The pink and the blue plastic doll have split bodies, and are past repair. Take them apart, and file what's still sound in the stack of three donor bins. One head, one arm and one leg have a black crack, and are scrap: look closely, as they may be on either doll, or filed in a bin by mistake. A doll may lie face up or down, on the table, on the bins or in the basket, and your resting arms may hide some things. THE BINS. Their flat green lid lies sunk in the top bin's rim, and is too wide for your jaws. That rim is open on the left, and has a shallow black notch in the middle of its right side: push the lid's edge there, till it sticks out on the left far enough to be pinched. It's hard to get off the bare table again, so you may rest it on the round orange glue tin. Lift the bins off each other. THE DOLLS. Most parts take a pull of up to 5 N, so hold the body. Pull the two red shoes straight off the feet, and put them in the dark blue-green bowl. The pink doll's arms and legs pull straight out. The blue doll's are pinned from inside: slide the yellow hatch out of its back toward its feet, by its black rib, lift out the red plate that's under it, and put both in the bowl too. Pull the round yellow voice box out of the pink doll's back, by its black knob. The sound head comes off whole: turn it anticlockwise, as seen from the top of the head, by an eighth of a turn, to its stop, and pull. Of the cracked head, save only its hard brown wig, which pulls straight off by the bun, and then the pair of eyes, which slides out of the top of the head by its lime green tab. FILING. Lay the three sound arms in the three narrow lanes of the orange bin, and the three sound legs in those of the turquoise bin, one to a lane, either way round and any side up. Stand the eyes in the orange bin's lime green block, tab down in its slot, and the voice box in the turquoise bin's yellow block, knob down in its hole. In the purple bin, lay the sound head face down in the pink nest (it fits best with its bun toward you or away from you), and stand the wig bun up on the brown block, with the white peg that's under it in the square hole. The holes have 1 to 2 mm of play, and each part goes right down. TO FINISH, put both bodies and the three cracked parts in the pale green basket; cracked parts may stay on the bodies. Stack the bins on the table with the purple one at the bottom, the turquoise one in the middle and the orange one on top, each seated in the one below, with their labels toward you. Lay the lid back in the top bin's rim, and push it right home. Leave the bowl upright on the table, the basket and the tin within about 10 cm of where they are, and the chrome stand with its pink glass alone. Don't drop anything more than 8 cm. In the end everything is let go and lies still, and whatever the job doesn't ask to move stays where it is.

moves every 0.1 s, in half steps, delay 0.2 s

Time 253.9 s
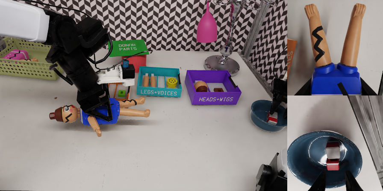C541 R603610359501600503590501456032 L479602349543590498532482407060

R392450493536442504500 L481458527454410488490
R386444499542436502500 L481462529454410488490
R382440503546432502506 L483462529455410486490
R380440507548432500506 L485464531455410486490
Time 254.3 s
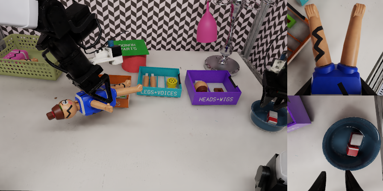C541 R588601357498598518598505481032 L475596356548588502567465435060

R381440509550432500507 L487468531455412486490
R379440509550430500500 L489470532457412486490
R381438511550430500505 L492474534457412486490
R379436513552430500500 L492480534455410486490
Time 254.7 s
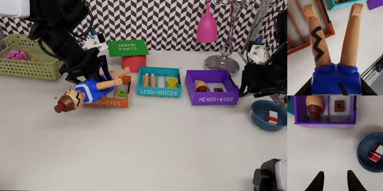C541 R569591357489592538598505517040 L473590362551586508585452476060

R379436515552430500505 L494484538457410486490
R379434513554432500500 L494490542456410488490
R377432512556432501505 L496498546456410490490
R375428512558430503500 L500504550456410490490
